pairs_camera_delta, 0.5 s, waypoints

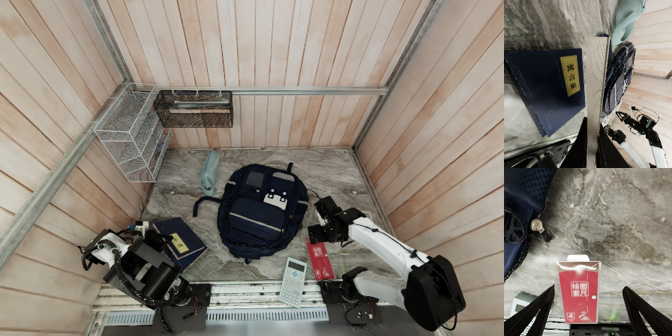R 287 283 839, 0 51 86, 99 -8 5, 93. L -313 270 776, 54 -1 84, 47 -83 -31, 9. Camera 888, 0 -63 -78

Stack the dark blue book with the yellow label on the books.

R: position x=-6 y=+2 z=+4 rotation rx=+0.3 ry=-0.1 rz=+0.0 grip=+1 | L: position x=+2 y=+4 z=+4 rotation rx=-0.8 ry=+0.3 rz=-0.8 grip=-9
